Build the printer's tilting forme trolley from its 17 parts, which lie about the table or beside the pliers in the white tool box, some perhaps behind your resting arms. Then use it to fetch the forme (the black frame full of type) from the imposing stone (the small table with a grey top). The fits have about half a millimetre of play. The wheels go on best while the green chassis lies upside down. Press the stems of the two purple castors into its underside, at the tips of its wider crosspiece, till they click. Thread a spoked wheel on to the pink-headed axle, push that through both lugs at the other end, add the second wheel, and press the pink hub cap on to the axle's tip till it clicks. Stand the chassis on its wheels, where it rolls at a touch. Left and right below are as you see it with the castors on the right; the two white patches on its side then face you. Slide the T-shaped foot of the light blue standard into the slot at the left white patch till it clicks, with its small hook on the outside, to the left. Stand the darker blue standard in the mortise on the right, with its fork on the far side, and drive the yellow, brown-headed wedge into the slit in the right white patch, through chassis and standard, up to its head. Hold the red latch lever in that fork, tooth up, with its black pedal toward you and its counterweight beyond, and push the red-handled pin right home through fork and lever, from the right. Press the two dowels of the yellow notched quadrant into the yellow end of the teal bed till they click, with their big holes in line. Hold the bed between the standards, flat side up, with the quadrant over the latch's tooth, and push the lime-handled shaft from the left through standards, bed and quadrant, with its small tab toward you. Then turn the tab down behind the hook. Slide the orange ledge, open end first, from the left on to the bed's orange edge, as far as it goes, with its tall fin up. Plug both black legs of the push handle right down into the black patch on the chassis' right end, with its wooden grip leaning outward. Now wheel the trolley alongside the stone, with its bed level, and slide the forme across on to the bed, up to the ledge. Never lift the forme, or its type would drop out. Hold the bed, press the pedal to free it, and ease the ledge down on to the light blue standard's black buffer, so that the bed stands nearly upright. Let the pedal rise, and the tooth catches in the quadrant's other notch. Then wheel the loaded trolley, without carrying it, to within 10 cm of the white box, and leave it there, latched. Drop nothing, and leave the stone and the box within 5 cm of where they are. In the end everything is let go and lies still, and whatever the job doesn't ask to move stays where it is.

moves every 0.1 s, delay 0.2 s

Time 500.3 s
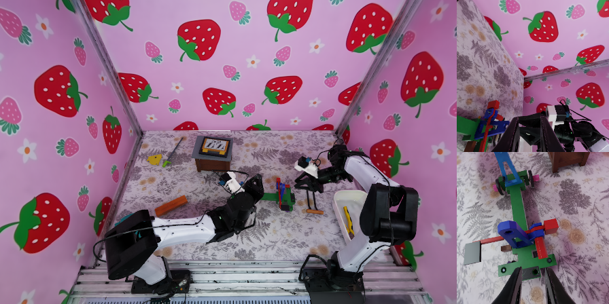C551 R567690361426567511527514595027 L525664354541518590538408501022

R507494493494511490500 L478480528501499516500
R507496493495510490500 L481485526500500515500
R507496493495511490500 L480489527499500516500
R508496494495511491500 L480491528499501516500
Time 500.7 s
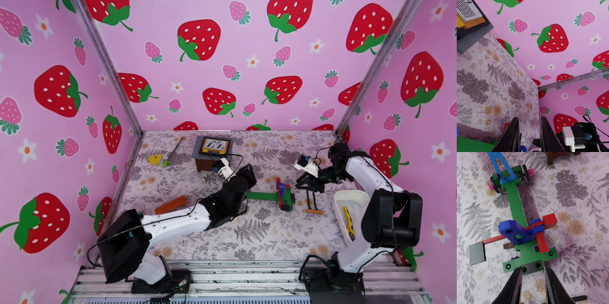C551 R568688359432572513536517592027 L516662365531525591554416505022

R508495495495511491500 L480492529498501516500
R509495495496511491500 L477495529497501516500
R508495495496512491500 L476497528496501517500
R508494495497512491500 L474496528496501517500
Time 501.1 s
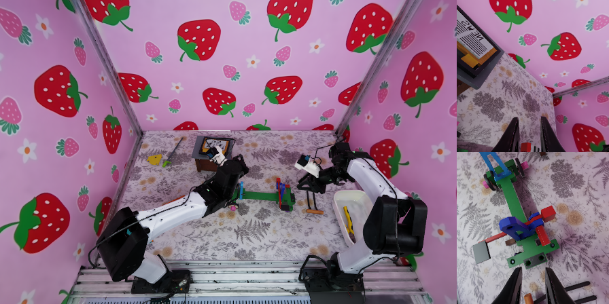C551 R569687358438577516546519587027 L506661376522533592568427510022

R507495497498509492500 L484495519498502512500
R508496497498510492500 L483495517497502511500
R509496497498510492500 L479495518497502511500
R509494497499512492500 L471493524496501512500
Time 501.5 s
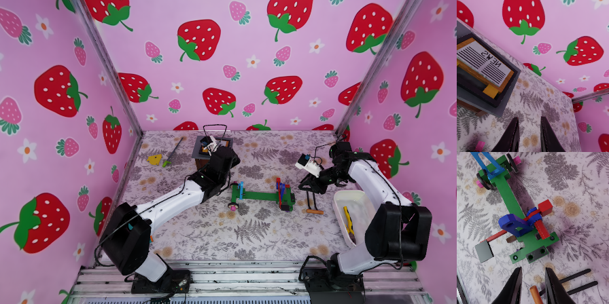C551 R570686357443580518553519583027 L498662384515540590577438514022

R508494498500509493500 L478491518498501509500
R508494498500510493500 L478492515497502509500
R509495498500511493500 L477493515496503510500
R509494497500512492500 L470493519495502511500
